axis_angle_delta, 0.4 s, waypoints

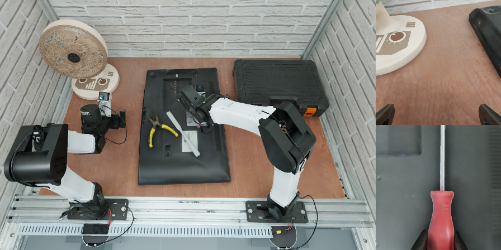R 343 -46 62, 49 2 -87, 4 -100 0, 23. L 379 313 57, 88 -1 -48, -7 -99 -11, 89. Camera -136 -18 824, 50 2 -86, 2 -100 -1

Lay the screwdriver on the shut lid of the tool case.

right position: -0.3 -1.0 4.9; rotation: -0.67 0.55 -0.50 0.7; gripper: 0.0
left position: 0.0 0.0 0.0
